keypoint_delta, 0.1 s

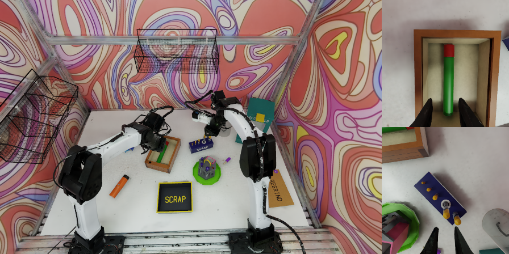R 86 742 579, -32 94 15, 42 -1 91, 22. L -156 779 522, 10 93 36, 96 0 -28, 30. Camera 874, 0 77 64, 100 0 0

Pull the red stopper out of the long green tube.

R500500500498500496502500504 L502503498493504494502504491
